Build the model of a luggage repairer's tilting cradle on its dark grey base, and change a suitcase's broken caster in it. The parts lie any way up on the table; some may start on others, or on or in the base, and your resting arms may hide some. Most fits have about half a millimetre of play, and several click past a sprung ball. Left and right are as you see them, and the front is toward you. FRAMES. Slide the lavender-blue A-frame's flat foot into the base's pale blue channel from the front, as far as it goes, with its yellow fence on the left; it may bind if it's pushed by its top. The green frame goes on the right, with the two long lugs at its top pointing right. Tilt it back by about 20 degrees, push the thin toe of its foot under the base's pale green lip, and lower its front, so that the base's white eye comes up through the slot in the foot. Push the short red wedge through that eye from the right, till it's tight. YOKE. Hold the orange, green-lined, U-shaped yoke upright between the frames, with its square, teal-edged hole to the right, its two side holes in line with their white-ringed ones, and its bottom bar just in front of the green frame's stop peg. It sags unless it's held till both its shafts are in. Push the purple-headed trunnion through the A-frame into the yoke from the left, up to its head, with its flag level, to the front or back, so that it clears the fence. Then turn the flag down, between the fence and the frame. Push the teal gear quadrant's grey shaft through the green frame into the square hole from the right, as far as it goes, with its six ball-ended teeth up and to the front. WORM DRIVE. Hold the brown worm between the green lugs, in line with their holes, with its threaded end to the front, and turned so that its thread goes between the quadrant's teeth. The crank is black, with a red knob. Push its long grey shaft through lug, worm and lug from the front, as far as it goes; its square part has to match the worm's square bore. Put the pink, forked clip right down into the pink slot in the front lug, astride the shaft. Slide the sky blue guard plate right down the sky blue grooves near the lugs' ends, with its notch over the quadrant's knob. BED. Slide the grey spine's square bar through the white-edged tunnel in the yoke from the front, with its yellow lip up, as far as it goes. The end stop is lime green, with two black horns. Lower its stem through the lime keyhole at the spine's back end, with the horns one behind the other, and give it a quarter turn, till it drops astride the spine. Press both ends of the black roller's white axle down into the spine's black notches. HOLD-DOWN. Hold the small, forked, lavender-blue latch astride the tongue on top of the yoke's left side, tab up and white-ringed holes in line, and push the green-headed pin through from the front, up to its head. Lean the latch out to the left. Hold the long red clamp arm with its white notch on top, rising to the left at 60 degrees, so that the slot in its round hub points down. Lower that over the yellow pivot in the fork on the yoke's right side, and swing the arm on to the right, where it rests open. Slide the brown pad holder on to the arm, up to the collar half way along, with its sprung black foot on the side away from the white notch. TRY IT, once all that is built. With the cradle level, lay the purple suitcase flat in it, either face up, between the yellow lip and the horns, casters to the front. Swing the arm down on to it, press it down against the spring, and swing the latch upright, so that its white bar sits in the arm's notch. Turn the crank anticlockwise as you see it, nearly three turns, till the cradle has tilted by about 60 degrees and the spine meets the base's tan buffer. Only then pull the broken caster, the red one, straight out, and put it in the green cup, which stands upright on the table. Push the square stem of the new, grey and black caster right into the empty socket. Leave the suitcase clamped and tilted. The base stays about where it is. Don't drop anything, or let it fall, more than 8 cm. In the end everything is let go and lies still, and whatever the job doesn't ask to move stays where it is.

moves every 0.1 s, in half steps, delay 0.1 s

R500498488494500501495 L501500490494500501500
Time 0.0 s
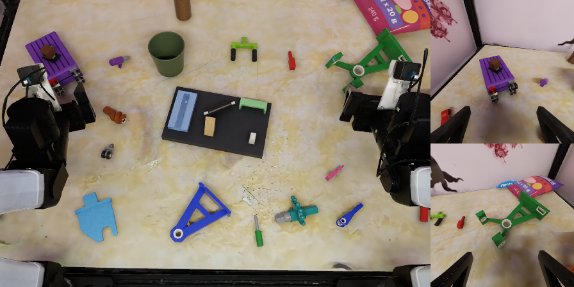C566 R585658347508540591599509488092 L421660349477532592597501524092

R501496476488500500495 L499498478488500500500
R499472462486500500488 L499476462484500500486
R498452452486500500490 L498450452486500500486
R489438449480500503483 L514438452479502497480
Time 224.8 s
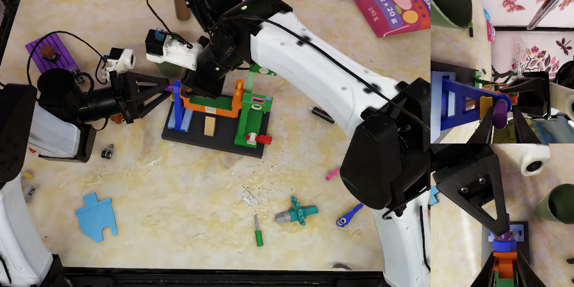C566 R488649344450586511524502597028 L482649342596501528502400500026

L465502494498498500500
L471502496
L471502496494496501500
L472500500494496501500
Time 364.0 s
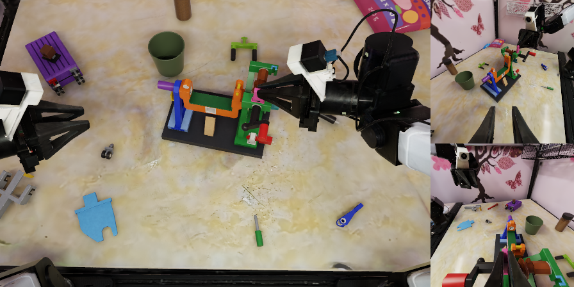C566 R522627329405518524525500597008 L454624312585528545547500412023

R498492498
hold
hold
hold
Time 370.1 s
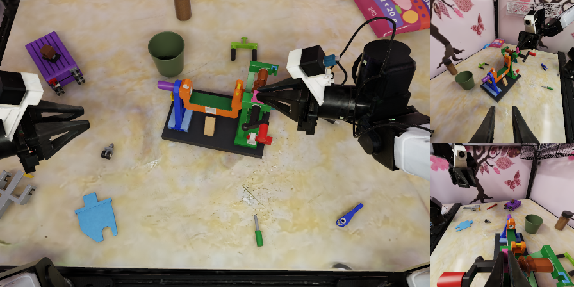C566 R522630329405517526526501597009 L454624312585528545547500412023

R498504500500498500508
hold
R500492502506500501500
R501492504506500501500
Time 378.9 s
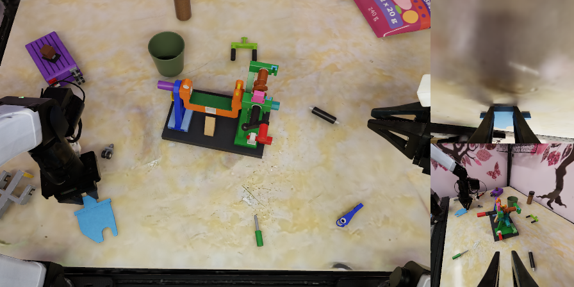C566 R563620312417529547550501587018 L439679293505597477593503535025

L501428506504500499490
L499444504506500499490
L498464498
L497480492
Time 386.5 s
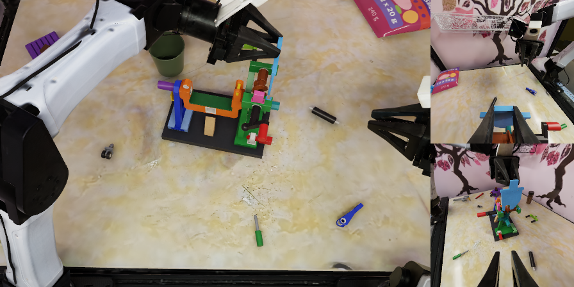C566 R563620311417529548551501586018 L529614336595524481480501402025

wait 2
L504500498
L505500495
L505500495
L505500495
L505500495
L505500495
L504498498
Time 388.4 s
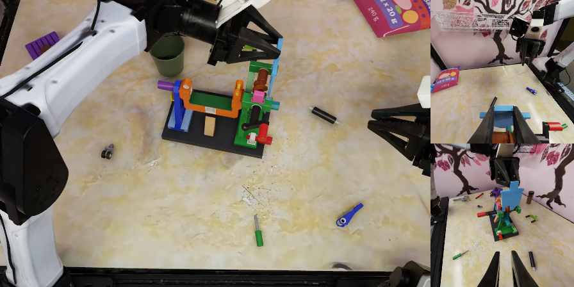C566 R563620311417529548551501586018 L530615336595524482481501402025

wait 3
L500502500
L500504500
L500504500
L500506500
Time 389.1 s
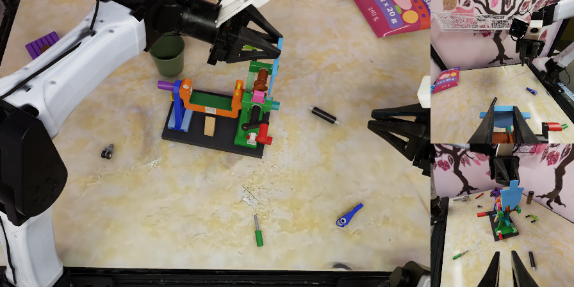C566 R563620311417529548551501586018 L530615336595524482481501402025

L498506500
L500506500
L499504504
L497506506502500498490
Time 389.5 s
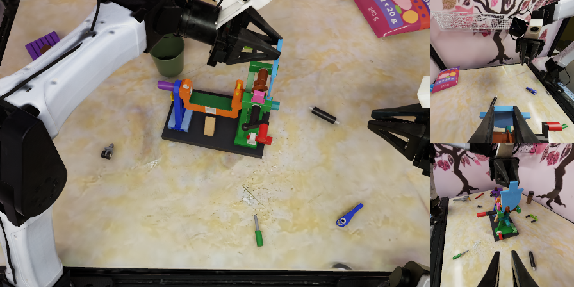C566 R563620311417529548551501586018 L530615336595524481481501402025

L497510506
L497514506
L499516504
L498518502
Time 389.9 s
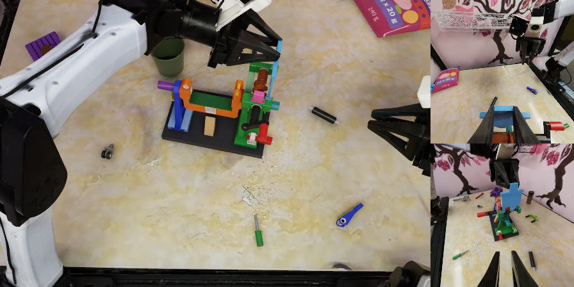C566 R563620311417529548551501586018 L530617336595524482481502402025

L498516502
L498516502
L498516502
L498516502
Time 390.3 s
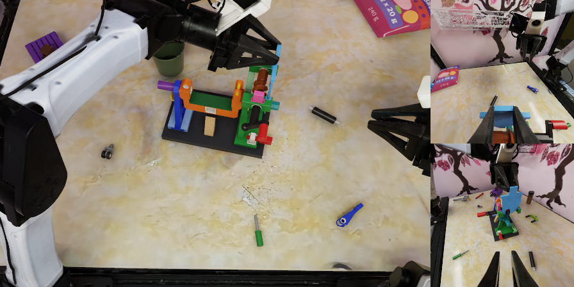C566 R563620311417529548551501586018 L530619336595524482481502402025

L498514502
L498516502
L498518502
L498514502
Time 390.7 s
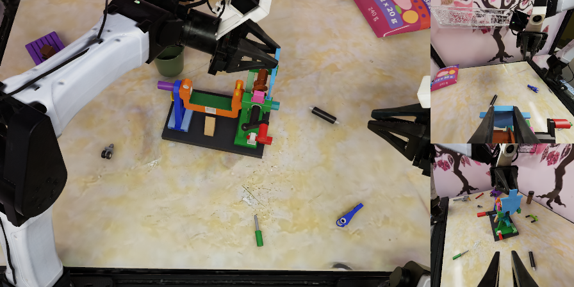C566 R563620311417529548551501586018 L530621336595524482481502402025

L499516504
L499516504
L499518504
L499522504
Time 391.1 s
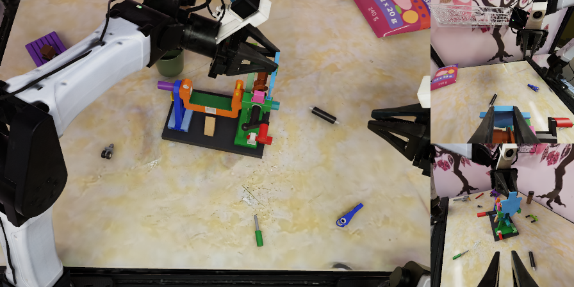C566 R563620311417529548551501586018 L530623336595524481480502402025

L499522504
L499522504
L499524504
L501526504
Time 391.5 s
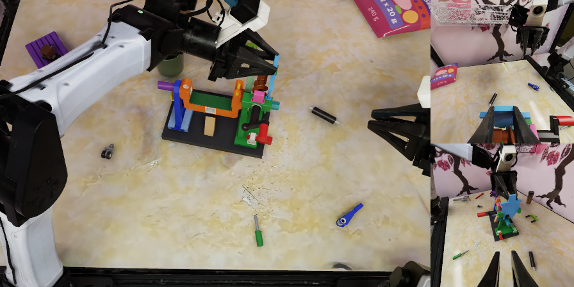C566 R563620311417529548551501586018 L530625336595524482480502402025

L501526504
L499526504
L499530506
L499528506
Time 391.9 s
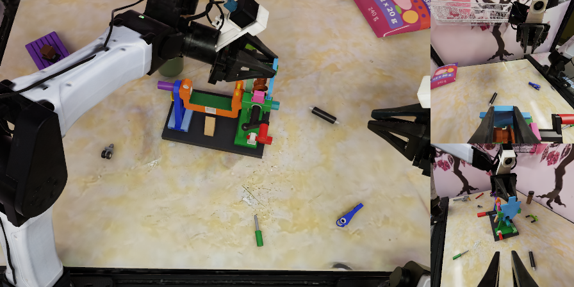C566 R563620311417529548551501586018 L530627336595523482481503402025

L499528504
L499530504
L499532504
L499532504
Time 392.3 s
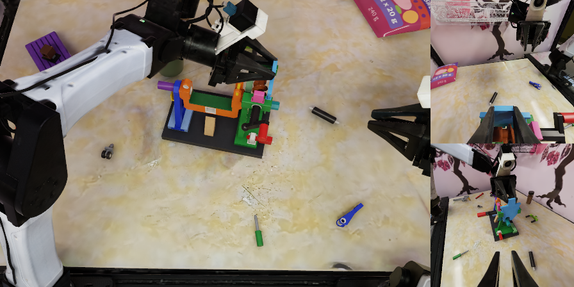C566 R563620311417529548551501586018 L530629336596523482481504402025

L499536504492500503490
L499540504491498505490
L497546506491498507490
L497550506489498509490
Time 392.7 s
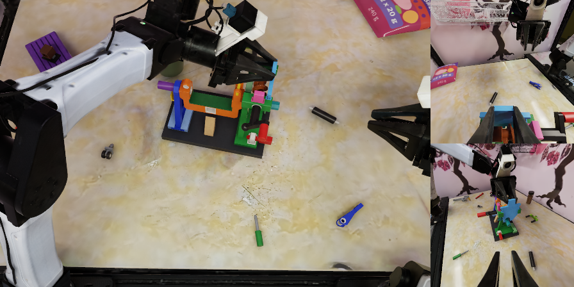C566 R563620311417529548551501586018 L530629336596523482481504402025

L497554506489496509490
L497560506487496512490
L495564507485496512490
L495568509486494514490
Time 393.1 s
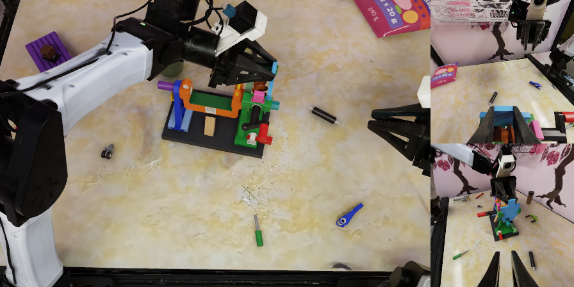C566 R563620311417529548551501586018 L530629336596523482481504402025

L495568509486494514490
L495566507486496514490
L495566509486494514490
L495566509486496514490
L495566509486496514490
L495566509486494514490
L500500500500500500490
L500500500
hold
L498504502
L498508502496498502490
L498512502495498505490
L498514502495498505490
L498516502493498507490
L498520502491498507490
L499522504491498507490
L499524504489498509490
L499526504489498509490
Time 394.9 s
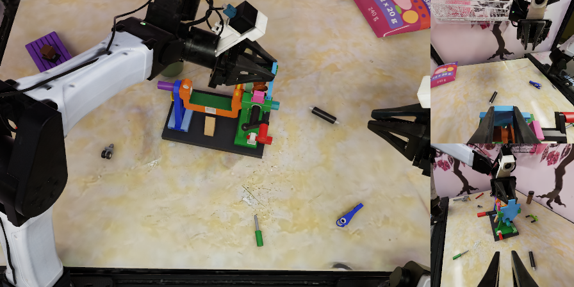C566 R563620311417529548551501586018 L530630336596524482481503402025

L499526504487498510490
L497522504489498507490
L497522504489496507490
L497524506487496508490
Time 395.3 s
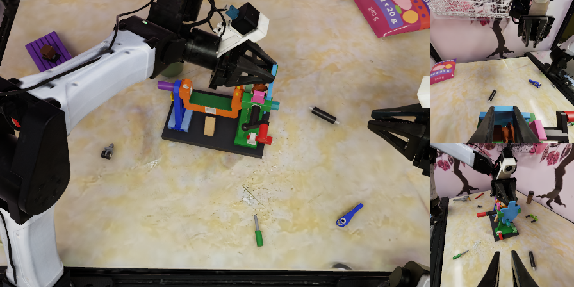C566 R563620311417529548551501586018 L530631336595525482481501402025

L497526506487496508490
L497526506489496507490
L497528506489496507490
L497530506489496507490
L497532506489496507490
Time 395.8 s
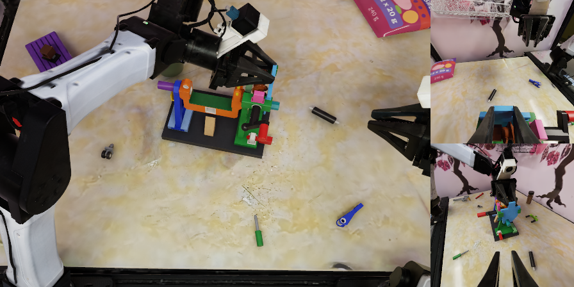C566 R563620311417529548551501586018 L530632336595526482481501402025

L497534506489496507490
L497534504489496507490
L497536504489496507490
L495538505489496507490
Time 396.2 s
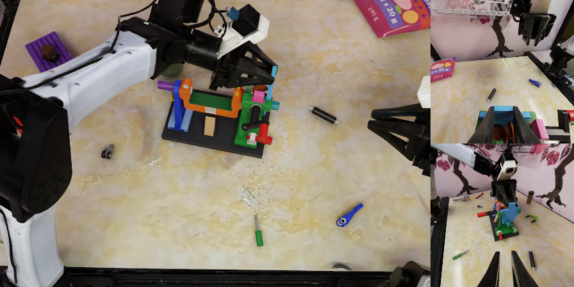C566 R563620311417529548551501586018 L530633336595526482481500402025

L495540505489496507490
L494542503489496509490
L494544503489496509490
L494548503489496509490
L494550503489496509490
L494550503489496509490
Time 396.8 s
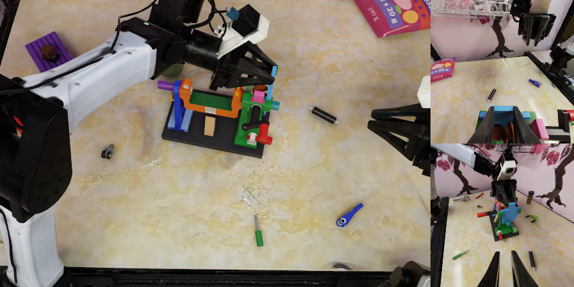C566 R563620311417529548551501586018 L530633336595525482481500402025

L494550503489496509490
L494550503489496509490
L494550503489496511490
L494550503489496511490
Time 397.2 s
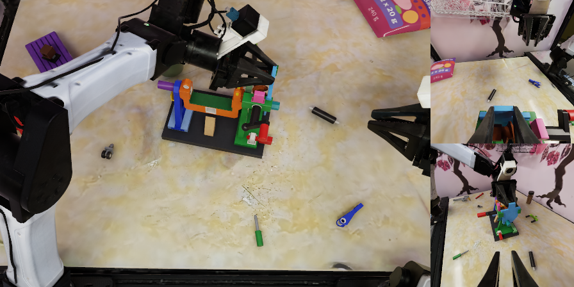C566 R563620311417529548551501586018 L530633336595525482481500402025

L494550503489496511490
L494550503489496509490
L494550503489496509490
L496536502493498507490
L496522501495500505490
L498514500496500502490
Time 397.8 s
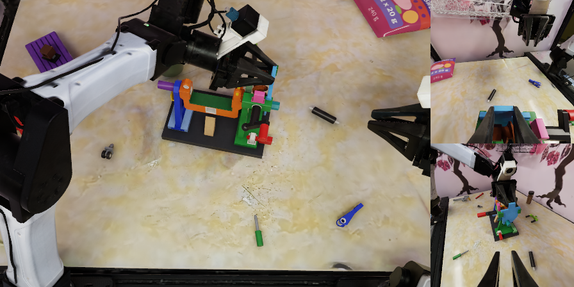C566 R563620311417529548551501586018 L530633336595525482481500402025

L498506502498500502490
L498506502498500502514
L498508502498500502511
L498508502498500502510
hold
L501496504
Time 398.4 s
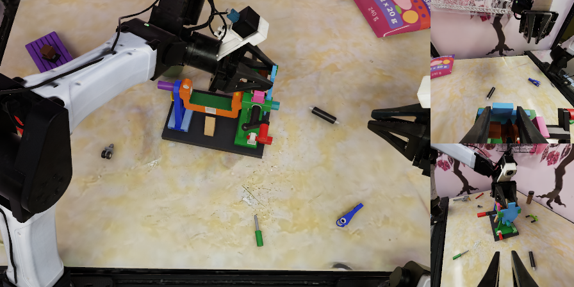C566 R563620311417529548551501586018 L529634336595527482482498402036

L502494504503502496500
L484490502501504496500
L470488500501506496500
L468486500501506496500
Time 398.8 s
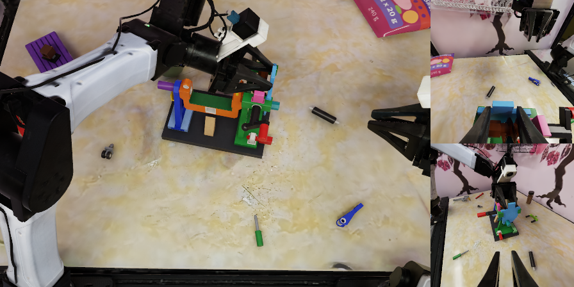C566 R563620311417529548551501586018 L529635336594528482482497402036

L468478502501504496500
L476470501503504494500
L478464501503506494500
L480462503503504492500
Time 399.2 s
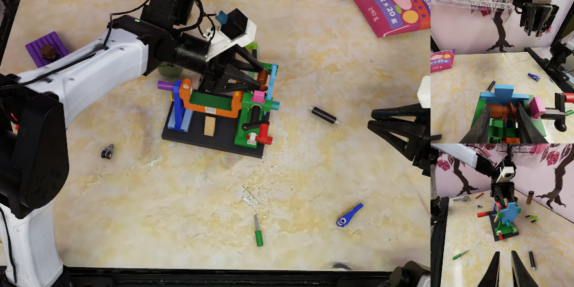C566 R563620311417529548551501586018 L524637337594529482483496402036

L480460503503504492500
L480466501503504492500
L482464500503504492500
L486462500503504492500
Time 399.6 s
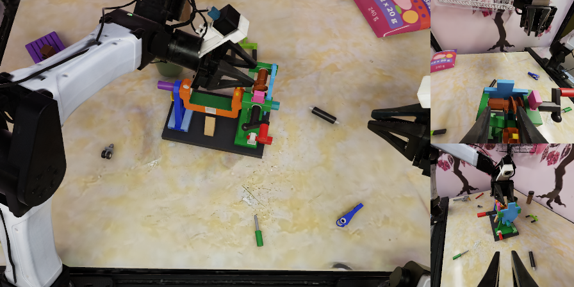C566 R563620311417529548551501586018 L521636338594529483483497402036

L490464499503504492500
L494466497503504492500
L496466497503504492500
L498466496503504492500
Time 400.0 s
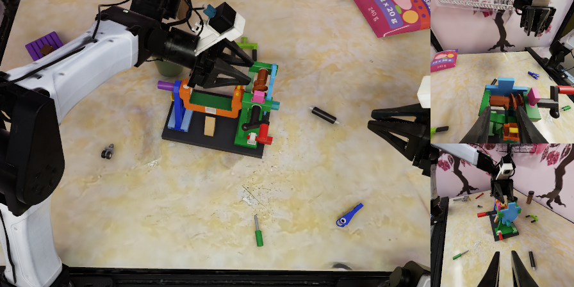C566 R563620311417529548551501586018 L520635339594529483483497401036

L498466496503504492500
L498466496503504492500
L498468496503504492500
L498476496503502494500
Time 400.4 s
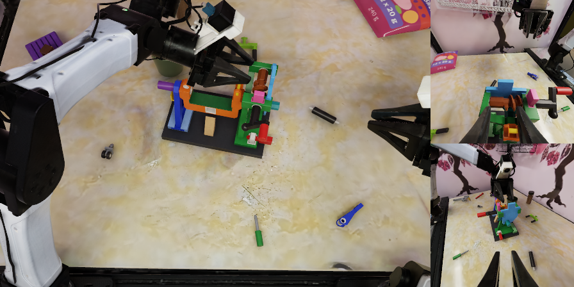C566 R563620311417529548551501586018 L520634339594528482482497402036

L499482496
L499486496
L500488498
L500490498
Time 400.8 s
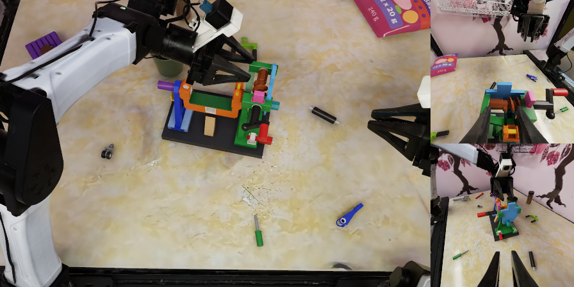C566 R563620311417529548551501586018 L520632338595526481481498402036

hold
hold
L500508500
L500508500
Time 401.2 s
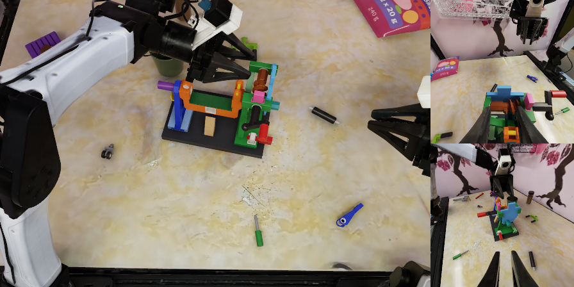C566 R563620311417529548551501586018 L520630338595525482481501402036

L500508500
L500508500
L500508500
L500506500
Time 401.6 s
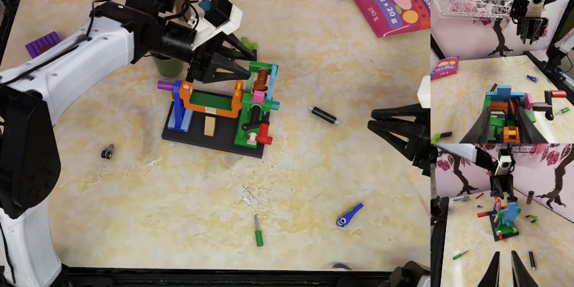C566 R563620311417529548551501586018 L520630338595525482481500402036

L500504500
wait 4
L483512494497496506500
L466522488496490513500
L434532476491482521500
